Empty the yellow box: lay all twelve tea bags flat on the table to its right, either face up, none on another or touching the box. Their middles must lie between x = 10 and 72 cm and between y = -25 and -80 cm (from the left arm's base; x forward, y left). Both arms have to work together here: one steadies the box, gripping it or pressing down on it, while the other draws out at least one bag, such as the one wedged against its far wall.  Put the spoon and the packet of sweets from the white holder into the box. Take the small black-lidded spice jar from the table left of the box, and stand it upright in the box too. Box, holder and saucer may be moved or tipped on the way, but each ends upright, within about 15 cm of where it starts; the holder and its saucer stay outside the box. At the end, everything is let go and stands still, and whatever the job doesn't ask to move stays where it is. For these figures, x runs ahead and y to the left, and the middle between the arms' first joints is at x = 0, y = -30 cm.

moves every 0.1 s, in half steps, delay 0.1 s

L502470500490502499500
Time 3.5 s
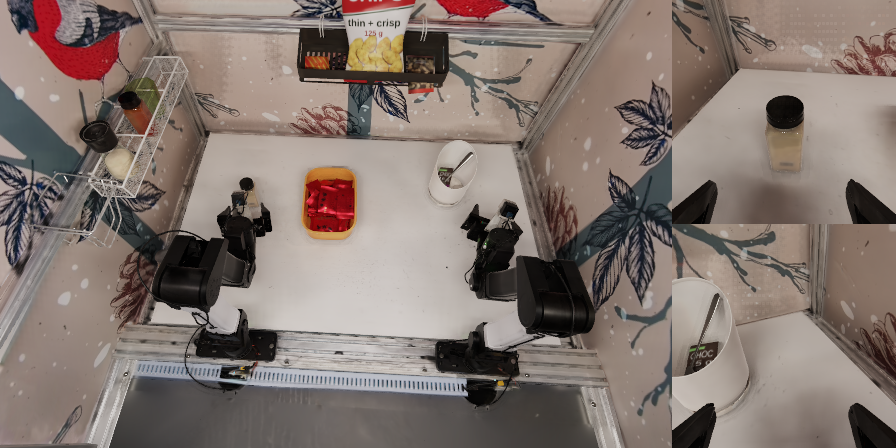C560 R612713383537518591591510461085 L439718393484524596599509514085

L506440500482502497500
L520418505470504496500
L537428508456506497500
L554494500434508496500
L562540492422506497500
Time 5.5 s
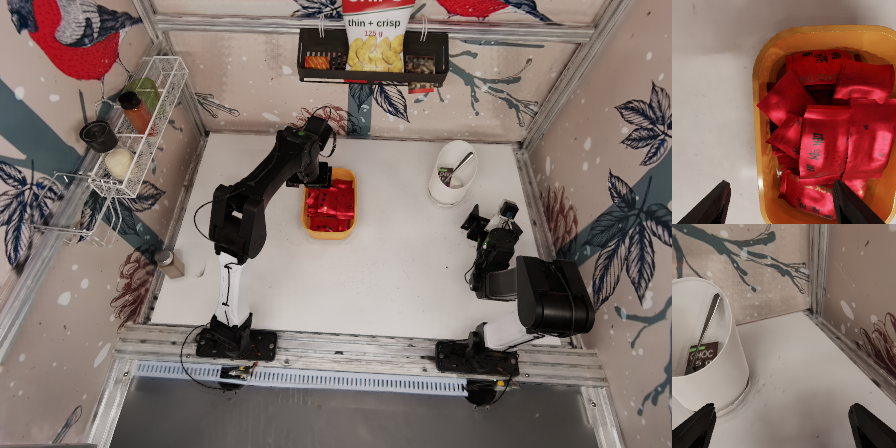C560 R612713383537518591591510461085 L487711406501596528600502490067

L520514475472500502500
L514510475476498502495
L513508477478498501495
L517508483480498501500
L517512483480498501500
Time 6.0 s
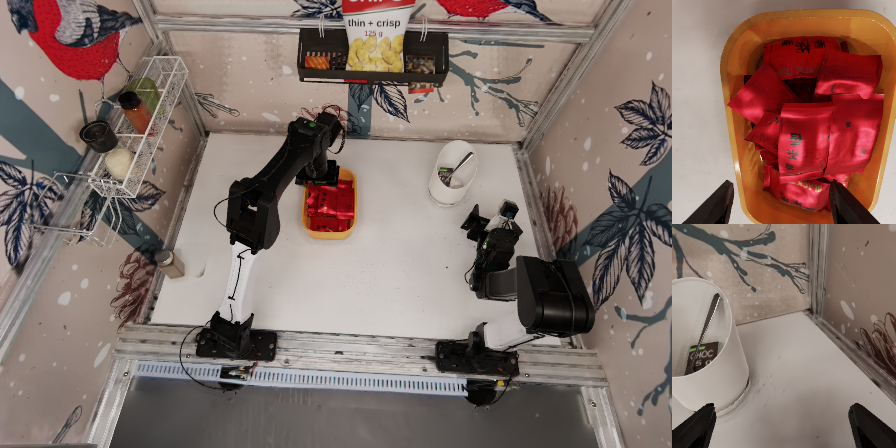C560 R612713383537518591591510461085 L493713406502598517599500489062

L515512479480500503500
L515510479480500503500
L511508481482498503500
L505508480484498503500
L498508476484498503500
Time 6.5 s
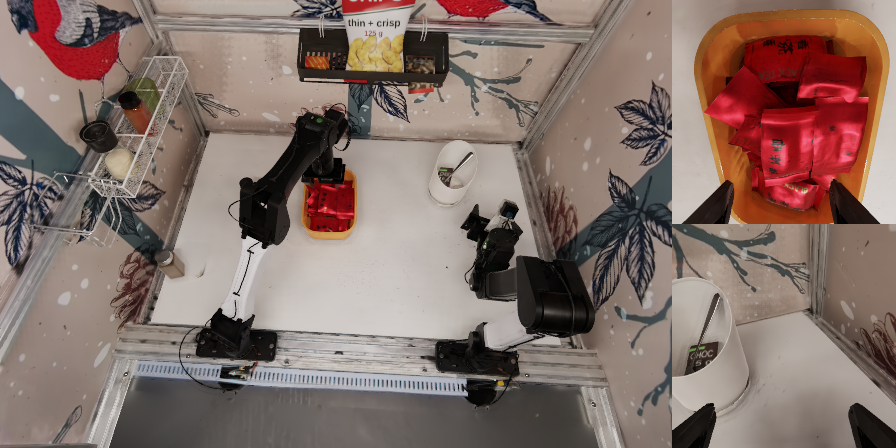C560 R612713383537518591591510461085 L497714407503599512599499488062

L496508476488498505500
L497506482490498503500
L497506484492498503500
L497506484492498503500
L497506486492498503500
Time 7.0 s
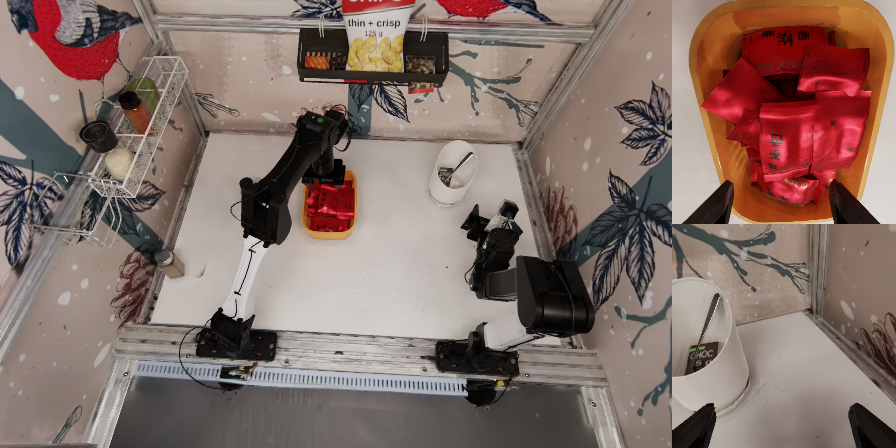C560 R612713383537518591591510461085 L496714406502600509599499489062

L499506490494498502500
L502504496
hold
hold
hold
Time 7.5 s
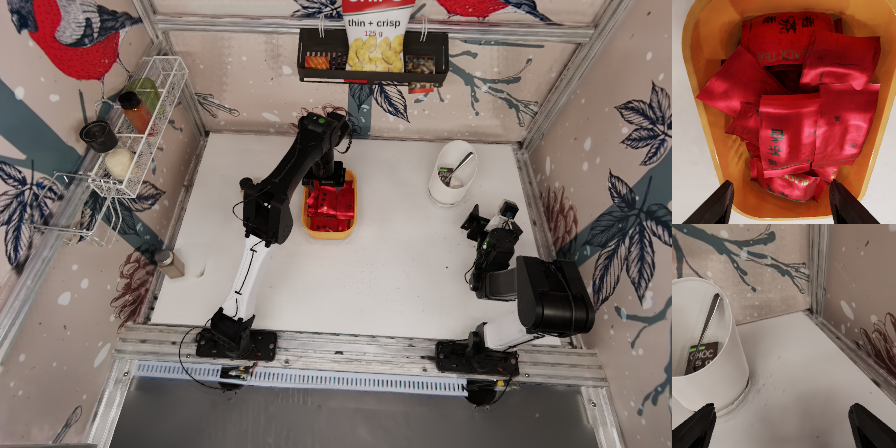C560 R612713383537518591591510461085 L496715405501600506599500490062

hold
hold
hold
hold
hold
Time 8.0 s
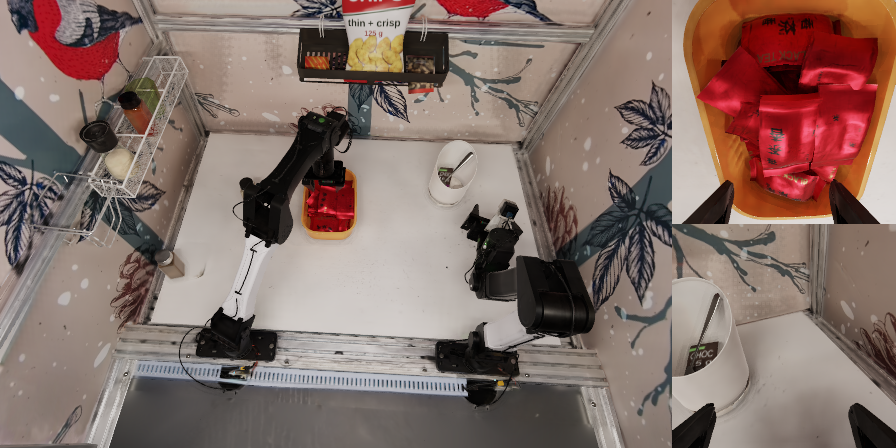C560 R612713383537518591591510461085 L496715405501600506599499490062

hold
L502530496496500502495
L504560494492500505495
L503584492490500505500
L506588498
L508572503
L509550509506500498500
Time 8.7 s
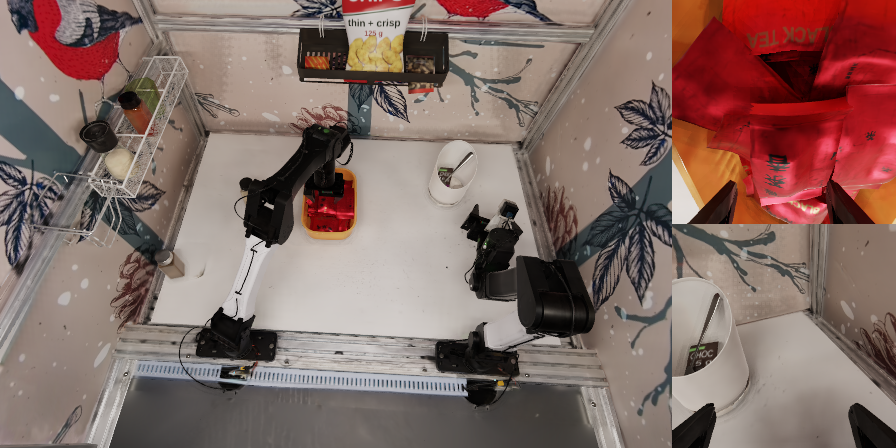C560 R612713383537518591591510461085 L496728402497600498599502490058

L511518515510500495495
L509510511508500497495
L507508512508500497495
L505508512508500499495
L503508512506500500495
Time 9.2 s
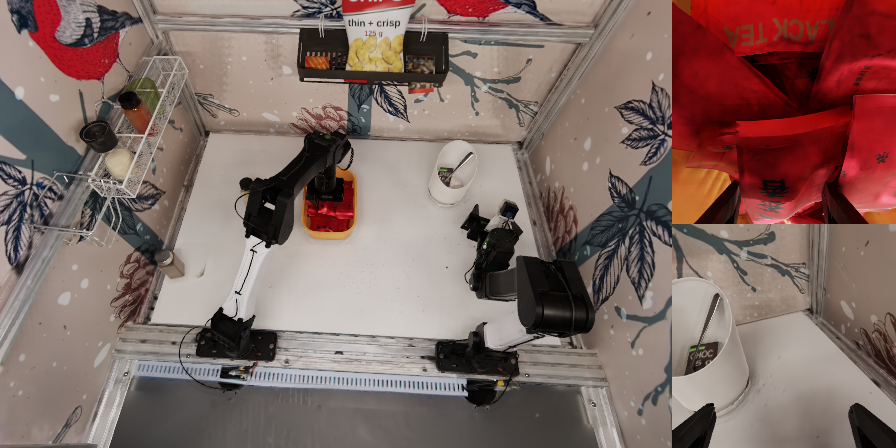C560 R612713383537518591591510461085 L497731402499600498599501489050

L501508512506498500495
L499508512506498500495
L499508510506498500495
L499506510504498502495
L499506510504500502495
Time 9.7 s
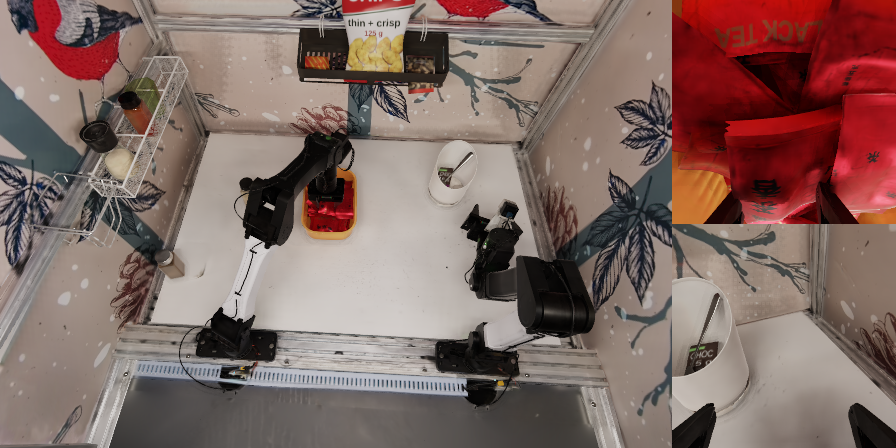C560 R612713383537518591591510461085 L498731402500600500599500489043

L497506510502500502495
L497506510502500502495
L499506510502500500495
L501506508502500500495
L501506508502500500508
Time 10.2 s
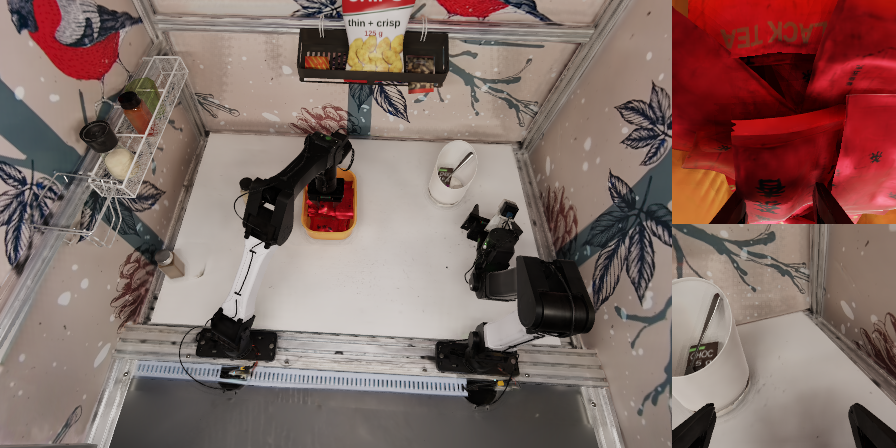C560 R612713383537518591591510461085 L497731402499600500599501489039

L501506508
L501484508
L501462508504500500500
L502434506512500495500
L500414496514500493500
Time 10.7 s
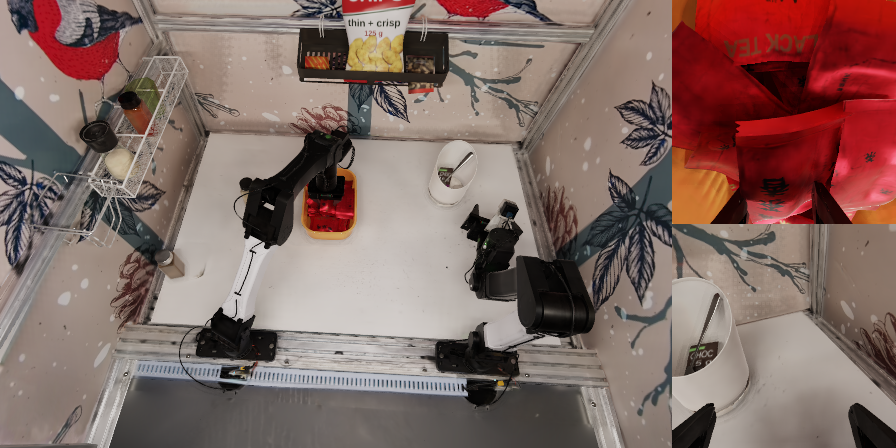C560 R612713383537518591591510461085 L498729403500600503599500489038

L497412486513500491508
L497402486517500491500
L499418490515500491500
L500500500500500500508
L500500500500500500500
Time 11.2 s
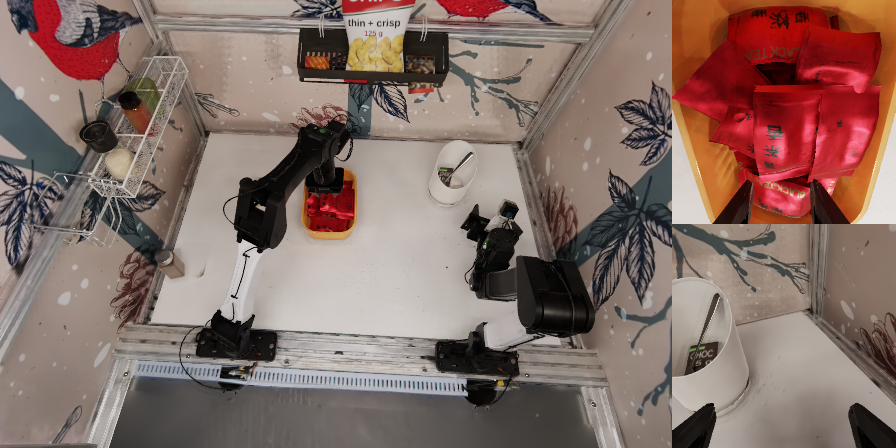C560 R612713383537518591591510461085 L498719403504599511599497490036

L498504496
L495496492498500502508
L495492492
L495492490
L495492490496502502508
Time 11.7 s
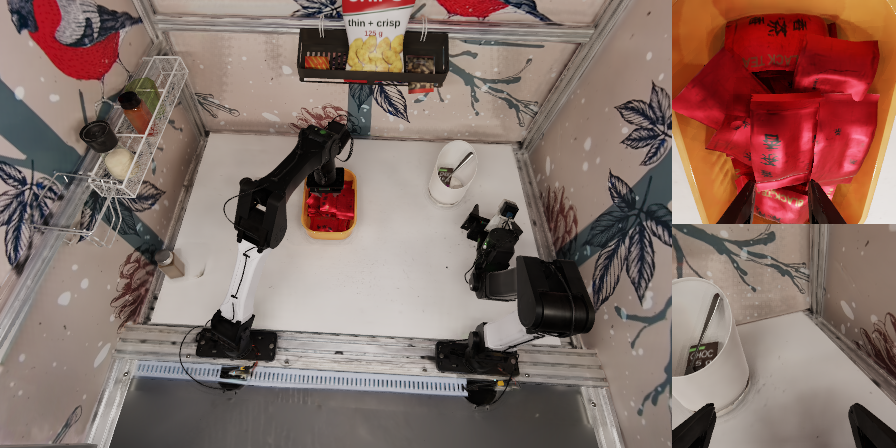C560 R612713383537518591591510461085 L498720404505599512600497491033

L495492490
L495492490
L497490492498502500508
L500490496
L500490500
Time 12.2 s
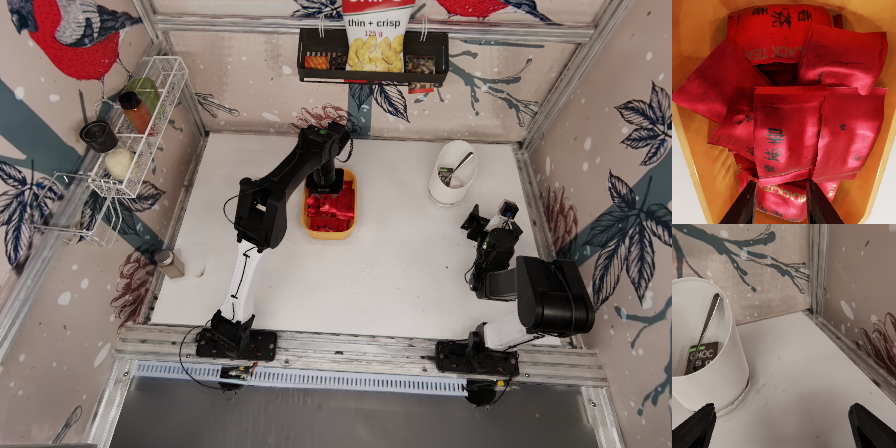C560 R612713383537518591591510461085 L498721403503599510600498491030

L502490500502500498508
L502490502
L502492502
L502492502502500498508
L502492502
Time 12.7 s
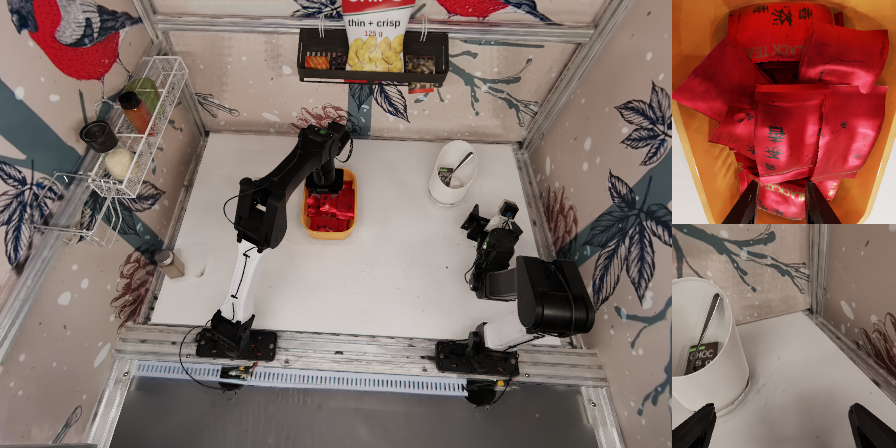C560 R612713383537518591591510461085 L498720403503599510600498491028

L502492502
L502494500500500500508
L500496500
hold
L500504498500500500508
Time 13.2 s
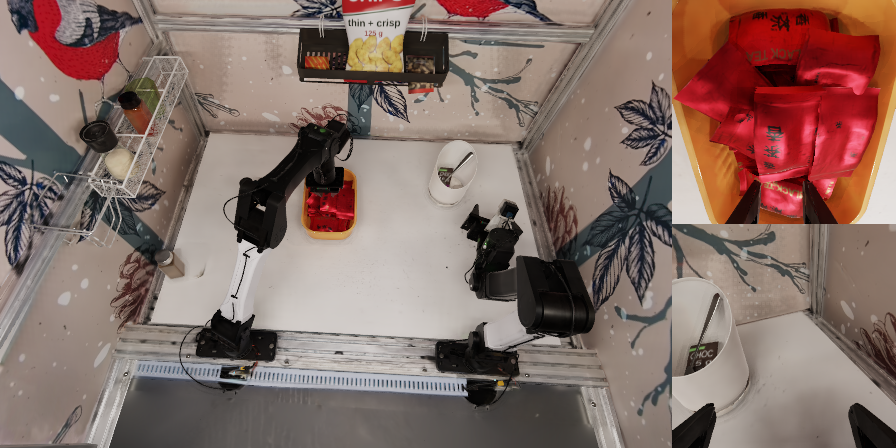C560 R612713383537518591591510461085 L498719404504599511600497491026

L500504498
L500504498
L500504498500500500508
L500504498
hold
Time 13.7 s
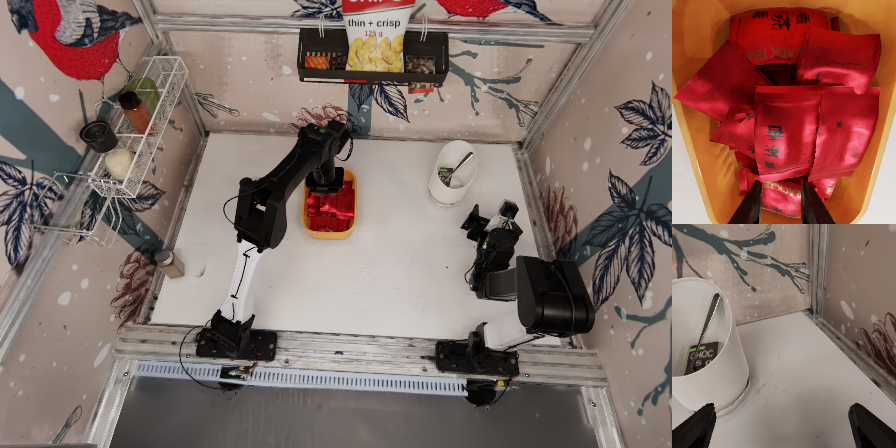C560 R612713383537518591591510461085 L498720403503599510600498491023

L502498500500500500508
hold
hold
L500496502500500500508
hold
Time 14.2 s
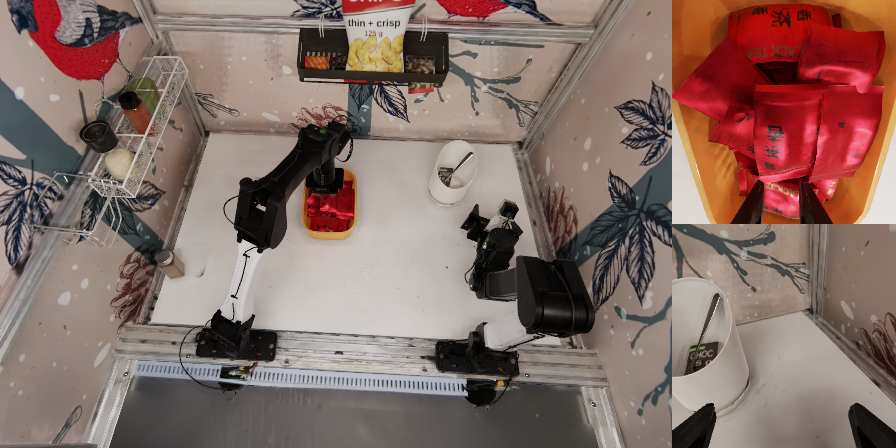C560 R612713383537518591591510461085 L498720403503599510600498491021

hold
L500498500500500500508
hold
hold
L498502500500500500508
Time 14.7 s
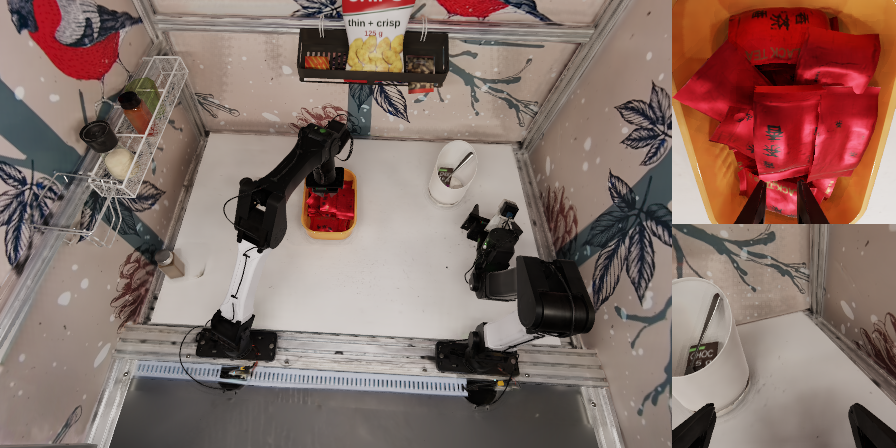C560 R612713383537518591591510461085 L498719403504599511600497491018

hold
hold
L500502500500500500508
hold
hold
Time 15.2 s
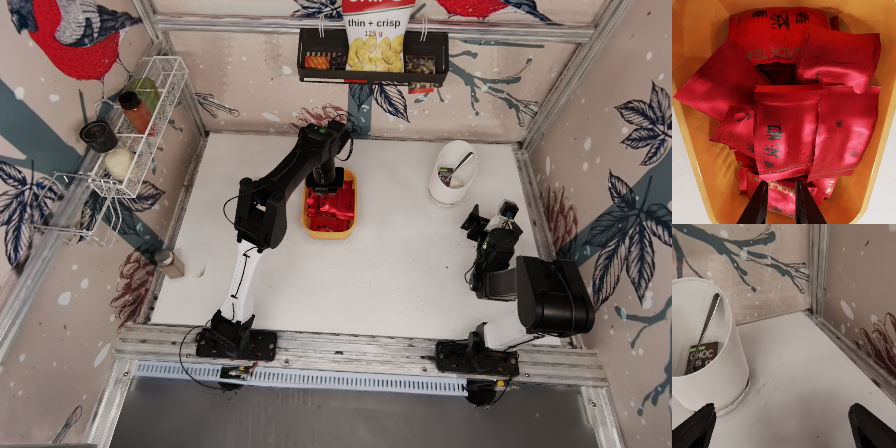C560 R612713383537518591591510461085 L498719403504599511600497491015

L500502500500500500508
hold
hold
L500502500500500500508
hold
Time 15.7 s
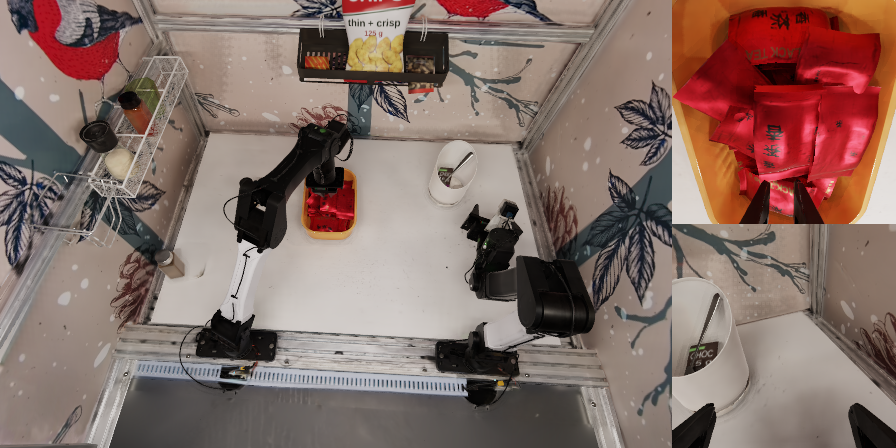C560 R612713383537518591591510461085 L498719403504599511600497491014

hold
L500500500500500500508
hold
hold
L500500500500500500508
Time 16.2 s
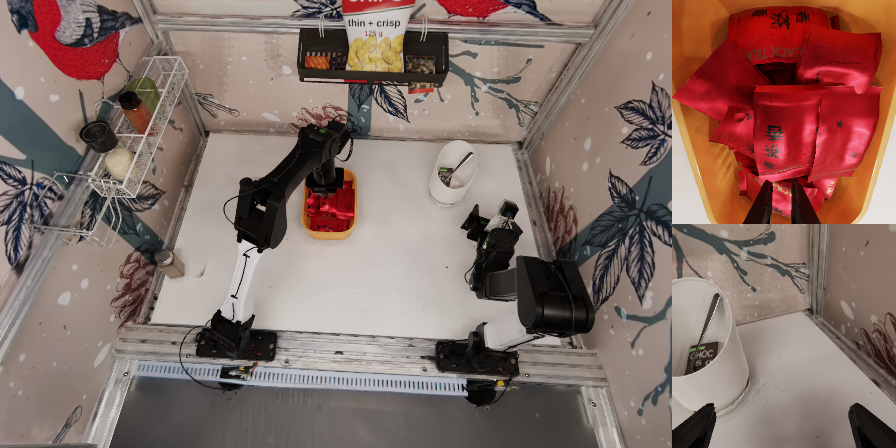C560 R612713383537518591591510461085 L498720403504599511600497491011

hold
hold
L500500500500500500508
hold
hold
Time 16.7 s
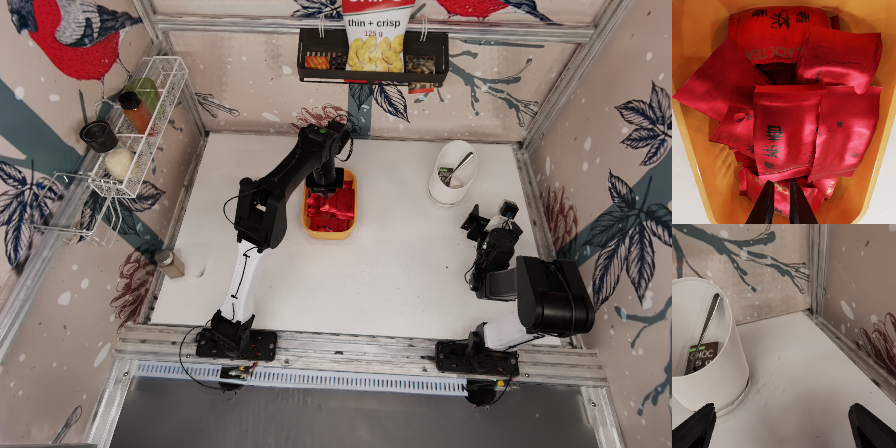C560 R612713383537518591591510461085 L498720403504599511600497491008

L500500500500500500508
hold
hold
L500500500500500500508
hold
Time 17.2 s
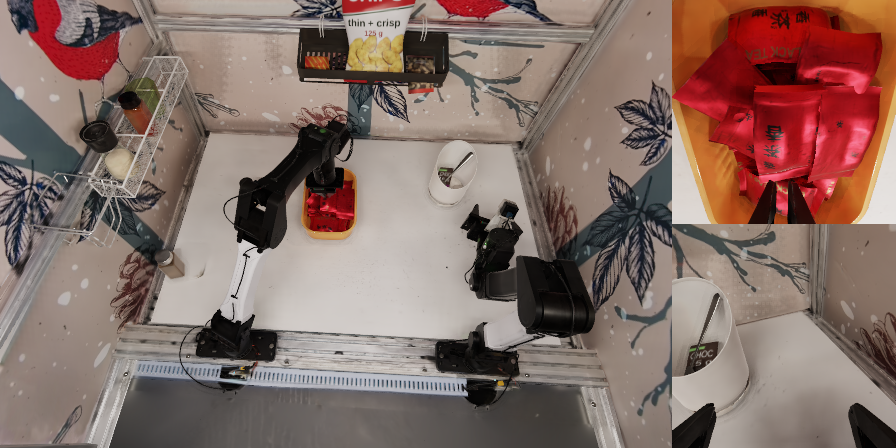C560 R612713383537518591591510461085 L498720403504599511600497491006

hold
L500500500500500500508
hold
hold
L500500500500500500508
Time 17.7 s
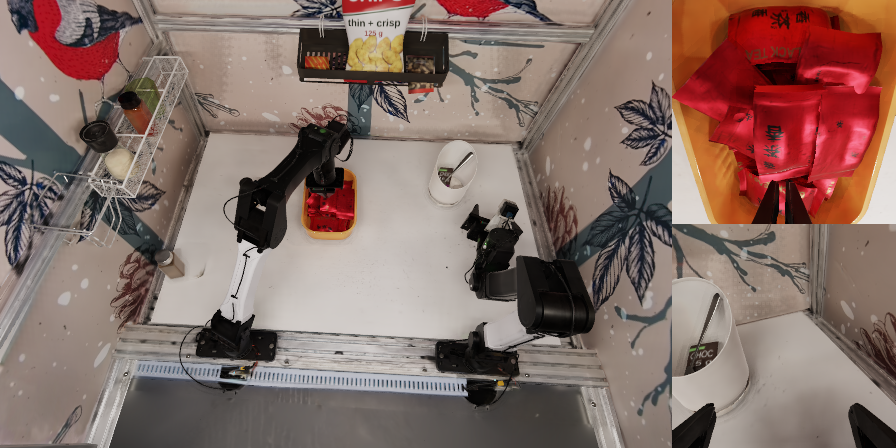C560 R612713383537518591591510461085 L498720403504599511600497491003

hold
hold
L500500500500500500508
hold
hold
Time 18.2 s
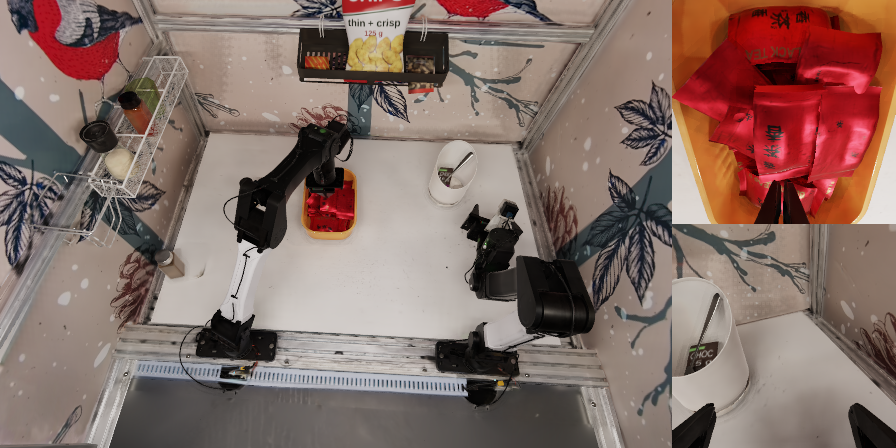C560 R612713383537518591591510461085 L498719403504599511600497491001

L500500500500500500508
hold
L498504504503502510500
L495508510508506530500
L493510514513508541500
L493514513508508536500
L484530503500504526500
L478536501493500518500
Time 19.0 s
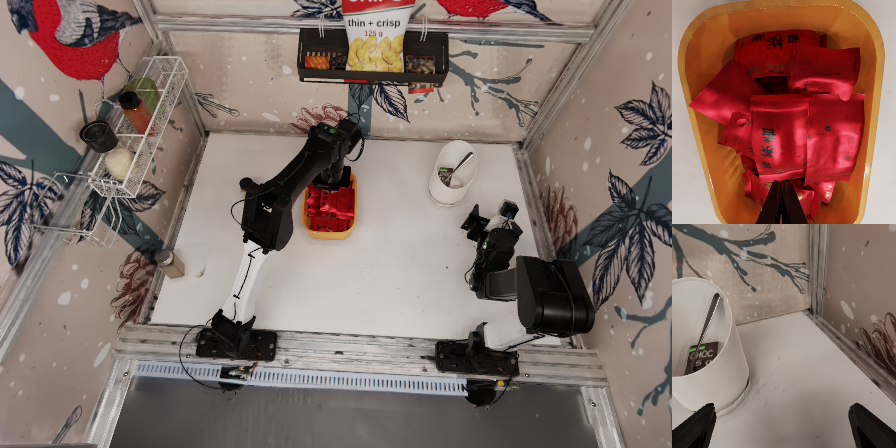C560 R612713383537518591591510461085 L500716405494598519599509486000

L478532503495498514500
L482532503495498512500
L484532505495498510500
L488528503495498508500
L490518503496498506500
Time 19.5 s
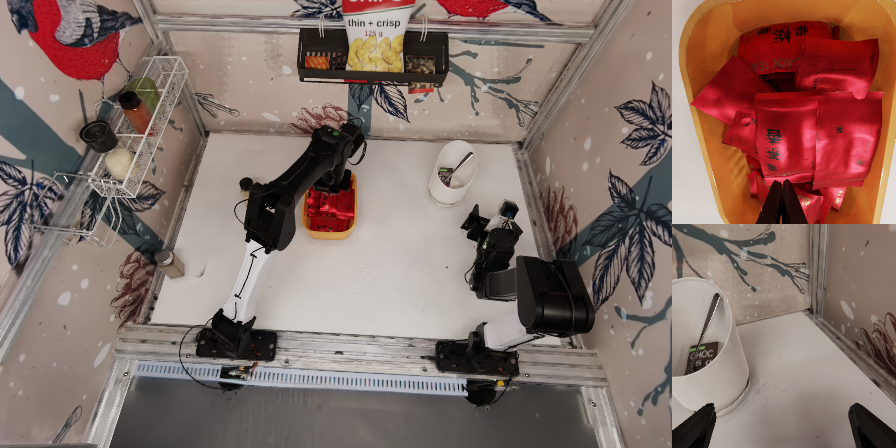C560 R612713383537518591591510461085 L499720404489598517598514486000

L494502504
L498492504
L500492502
hold
hold
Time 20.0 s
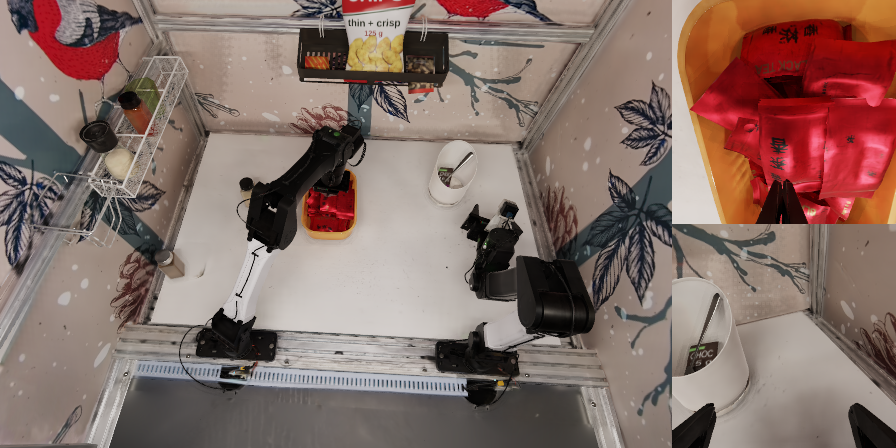C560 R612713383537518591591510461085 L498721405487598517598516486000

hold
L496502502500500498540
L492506505500500498540
L492508505500500500540
L494506502498502500524
L500518502500502498516
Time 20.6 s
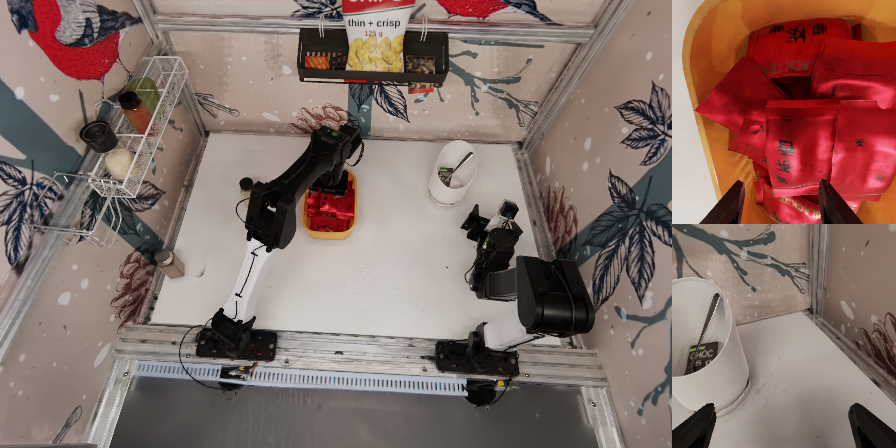C560 R612713383537518591591510461085 L496722405486598516598516487054

L502530500
L502532500
L504522502
L509510509506502496500
L503506508506502496500
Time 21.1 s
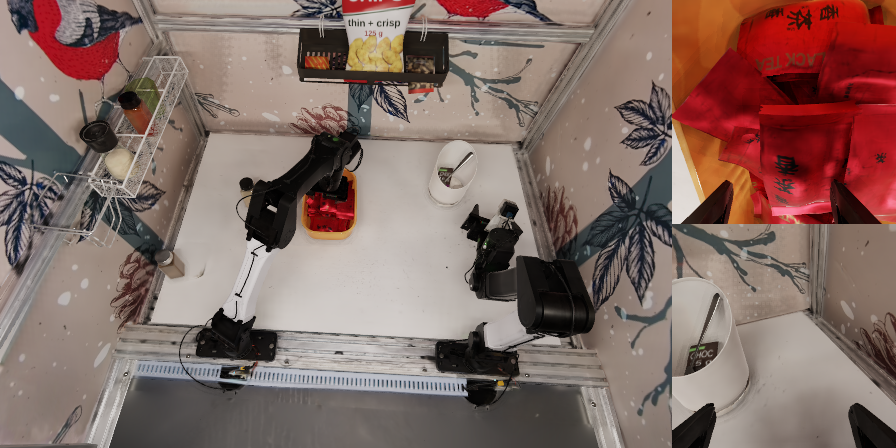C560 R612713383537518591591510461085 L496728405485598514598517486063

L496502506506502496500
L490500505
L486492505
L486490505
L480488505
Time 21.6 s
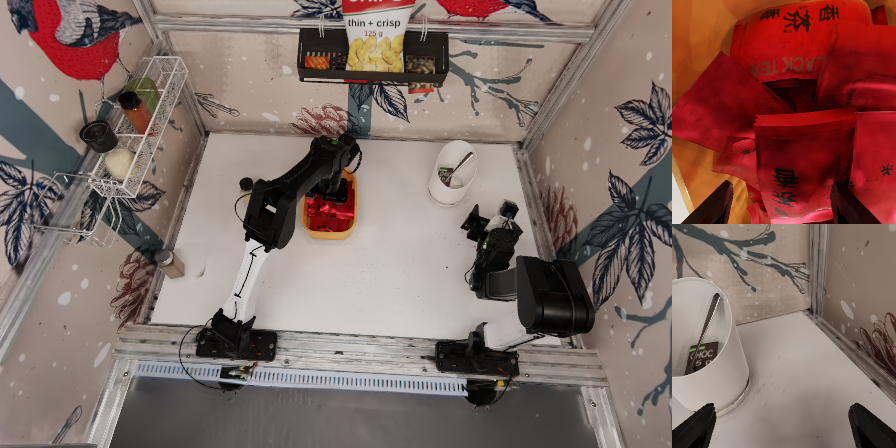C560 R612713383537518591591510461085 L495730405486598515598516485063

L476488504
L480488503
L484488501
L490490501
L492490499
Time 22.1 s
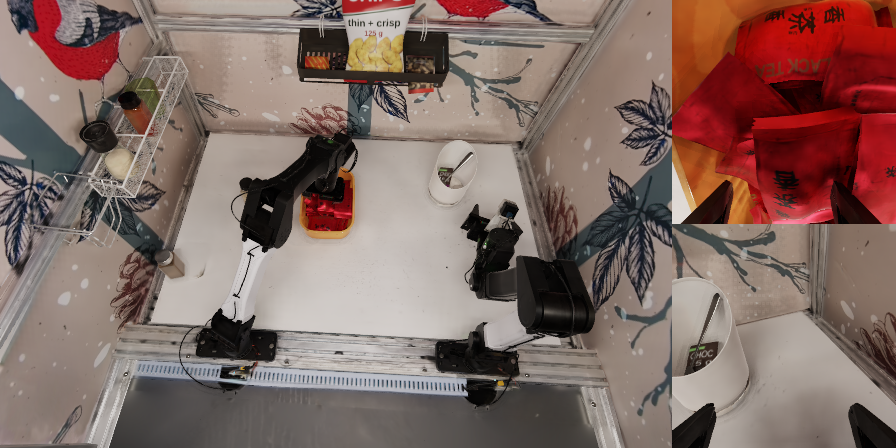C560 R612713383537518591591510461085 L493730406486598516598516486063

L492488499
L492488499
L494488500
L496490500
L500492500
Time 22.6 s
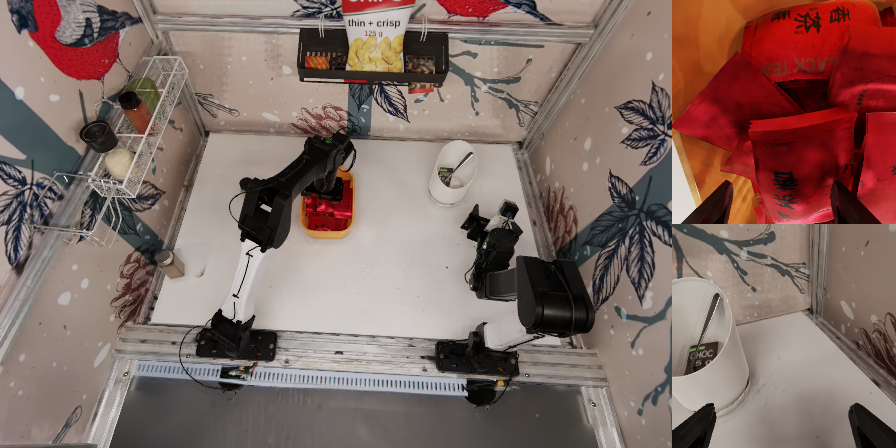C560 R612713383537518591591510461085 L492729406487598516598516486063

L502494498
L502496500
L502496500
L504498500
L504498500
L504498500
L504498500
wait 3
L506488500
L510478499
L514476501
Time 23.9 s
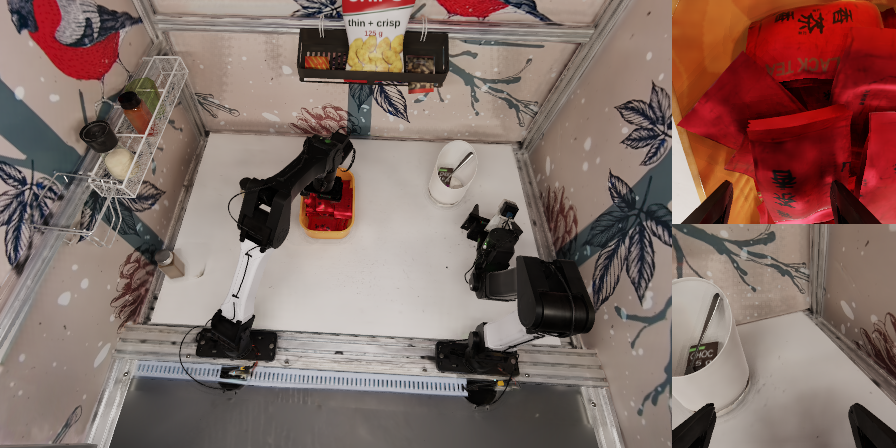C560 R612713383537518591591510461085 L492728406486598516598516486063

L518482501
L522494497
L520504493
L516510495
L508518495494496500500
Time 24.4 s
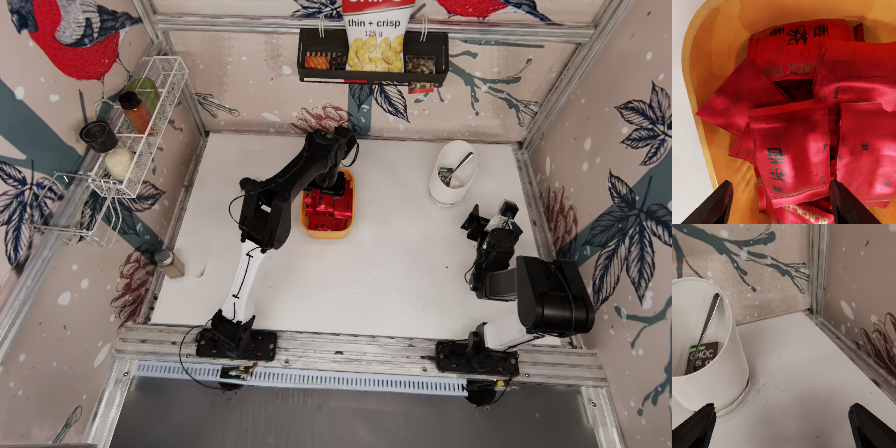C560 R612713383537518591591510461085 L494723406487597518598515485063

L506518500
L506520500
L506524500
L504528498
L504526498
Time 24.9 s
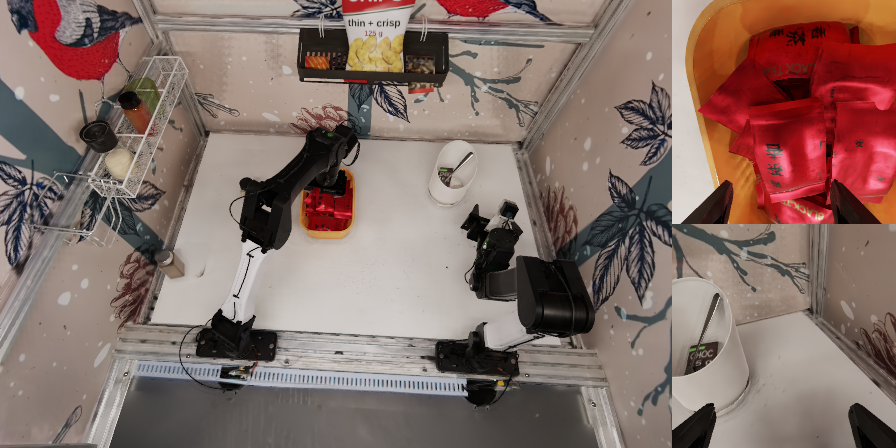C560 R612713383537518591591510461085 L495722406487598518598515486063

L504516498
L504504500
L506496500
L504496500
L504496500
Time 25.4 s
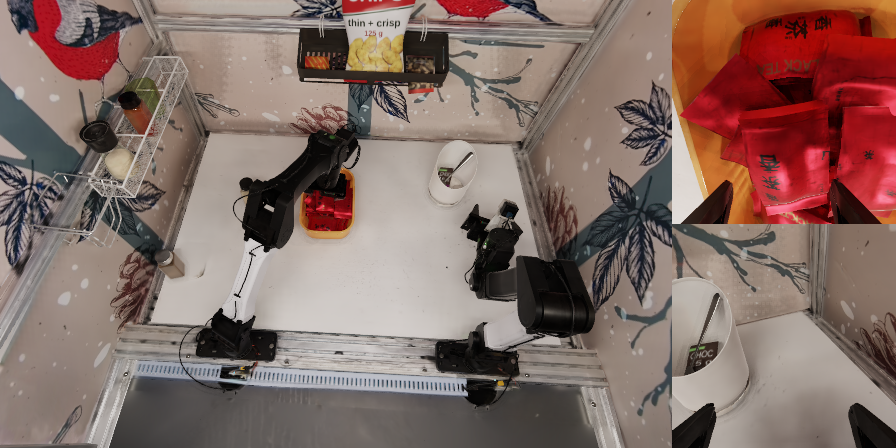C560 R612713383537518591591510461085 L495725406486598516598516487063

L502496500
L500496500
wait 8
L500512500
L500526500
L498534500
L496534500
L498520504504500500495
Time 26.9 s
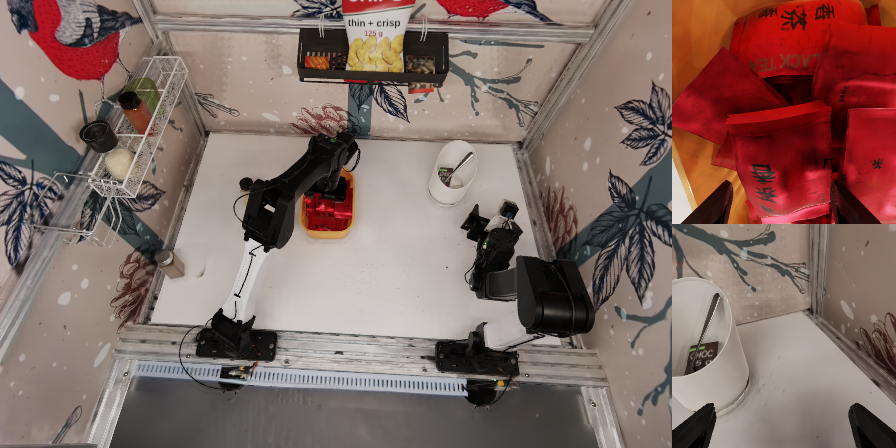C560 R612713383537518591591510461085 L495730405486598514598516486063

L498508506504500498495
L500500506504500498495
L498496504504500500495
L498496502502502500495
L496496502502500500495
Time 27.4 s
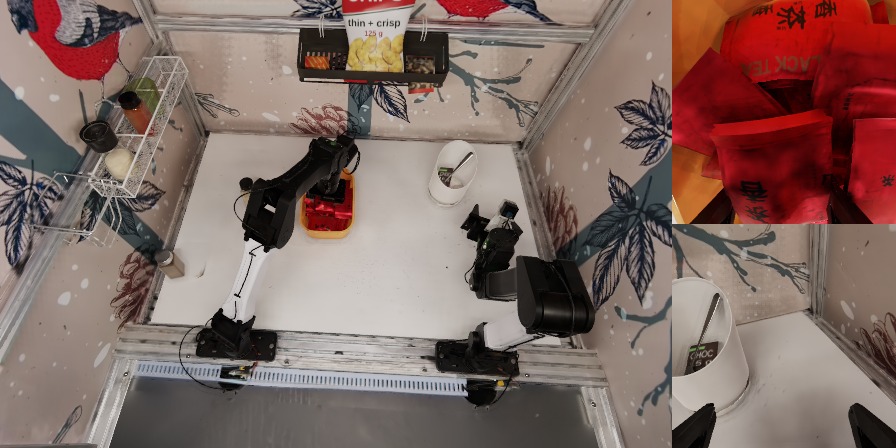C560 R612713383537518591591510461085 L495731405486598515598516486054

L496496500502500500495
L496496500502500500495
L498494500502502500495
L498496500502502500495
L500496500502500500495
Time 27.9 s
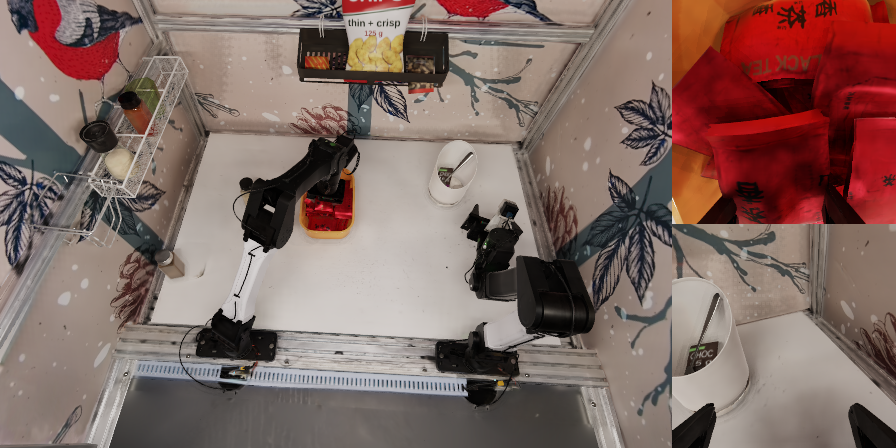C560 R612713383537518591591510461085 L495731405487598516598515487049

L500496502500500500495
L500476502500500500508
L500454502
L504434498497502486500
L503426488492502476500
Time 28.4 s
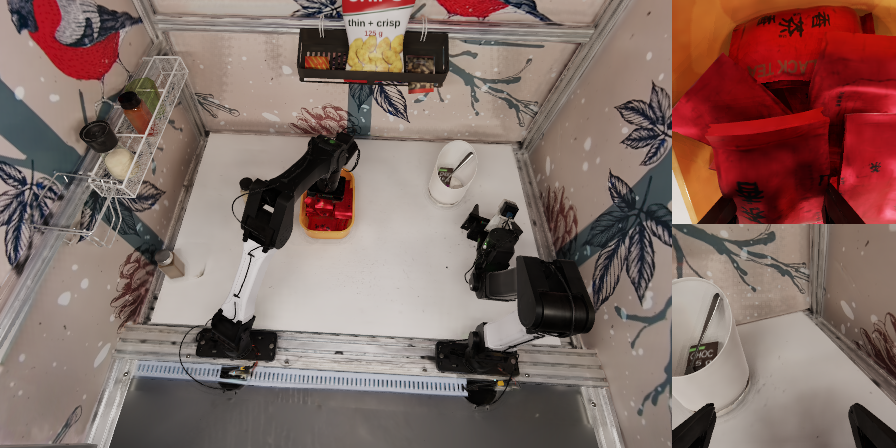C560 R612713383537518591591510461085 L495727406488598517598514487049

L503436478488504471500
L501440480488502469500
L503460488490502477500
L507480491493502484500
L510494493495502492500
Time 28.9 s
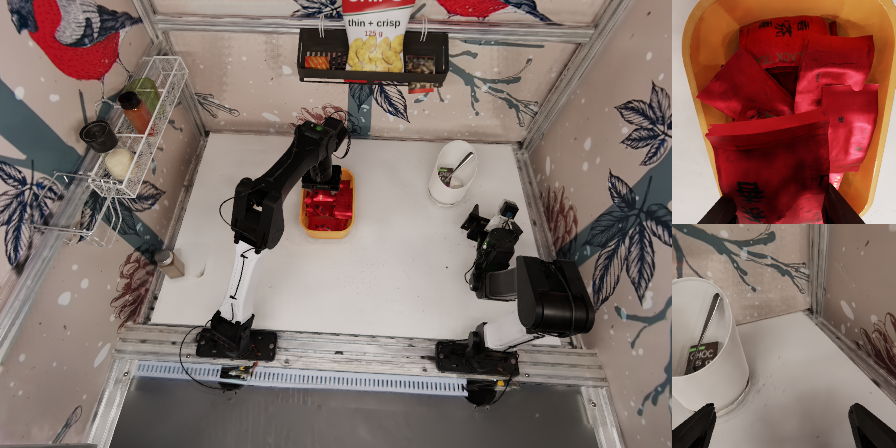C560 R612713383537518591591510461085 L495716404501599514599501486049

L508498493496502494500
L506498496
L506498496
L504498498
hold
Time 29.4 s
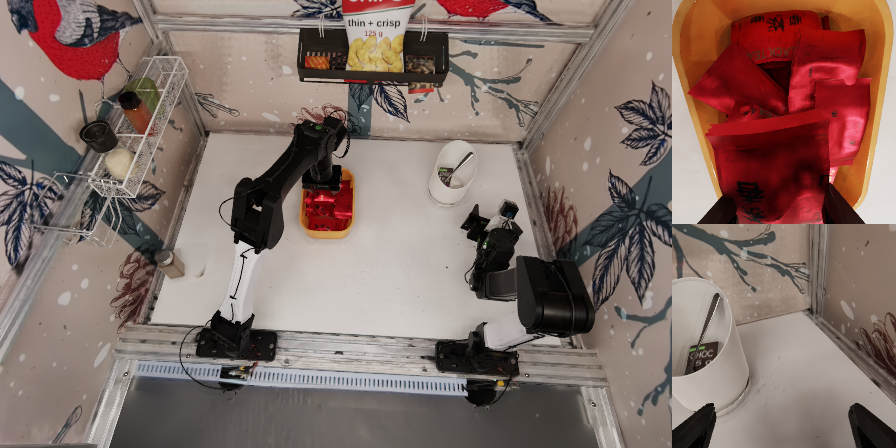C560 R612713383537518591591510461085 L496715403504599512599498485049

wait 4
L498504502
hold
hold
L498504500
L498504500
L528506498504514500500
L556506496510528499500
